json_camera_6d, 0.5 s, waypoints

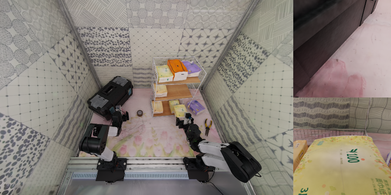R 284 151 863, -10 -66 75, 99 -9 6, 81. L -224 139 955, -7 -38 92, 100 -9 4, 93. Camera 892, 1 -63 -77
{"right": {"position": [0.284, 0.151, 0.863], "rotation": [-0.025, -0.750, -0.661, 0.994, -0.088, 0.062], "gripper": 0.081}, "left": {"position": [-0.224, 0.139, 0.955], "rotation": [-0.062, -0.920, -0.387, 0.995, -0.085, 0.043], "gripper": 0.093}}

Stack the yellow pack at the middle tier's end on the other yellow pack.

{"right": {"position": [0.275, 0.094, 0.926], "rotation": [0.009, -0.690, -0.724, 0.994, -0.073, 0.082], "gripper": 0.040}, "left": {"position": [-0.224, 0.138, 0.954], "rotation": [-0.062, -0.919, -0.388, 0.995, -0.085, 0.044], "gripper": 0.093}}
